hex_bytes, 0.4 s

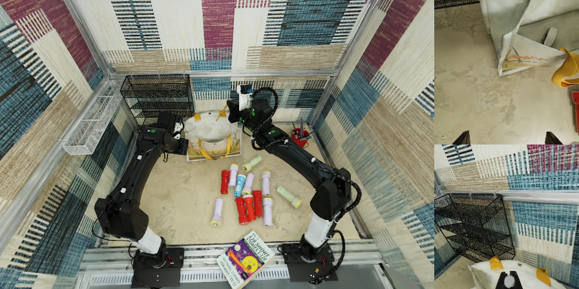R 45 482 613, -54 4 84, 83 19 52, 4. L -179 631 496, 9 86 50, 99 -1 -17, 66. Camera 880, -1 78 63, 100 2 0

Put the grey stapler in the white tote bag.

4EA7FAB037AD4FA7BDFFF3954928538FF5F149647F
